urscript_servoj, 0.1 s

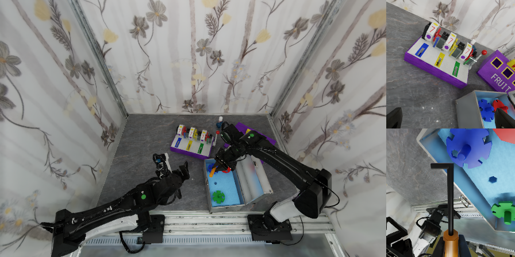R joints 39 87 81 -67 -29 76, 196 -40 213, -13 53 -84, -57 -73 -38, 15. L joints -66 42 34 -27 -45 -58, 203 141 224, 89 -24 -39, -4 -89 45, 96. Camera -127 73 901, 63 -1 -77, -1 -100 1
servoj([0.6751, 1.5103, 1.4159, -1.1674, -0.5114, 1.3230]) # right
rq_move(215) # right
servoj([-1.1602, 0.7262, 0.5907, -0.4795, -0.7804, -1.0090]) # left
rq_move(0) # left

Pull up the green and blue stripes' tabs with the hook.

servoj([0.6475, 1.5434, 1.4794, -1.0987, -0.6209, 1.4390]) # right
rq_move(255) # right
servoj([-1.3421, 0.8455, 0.7328, -0.6816, -0.9811, -1.2859]) # left
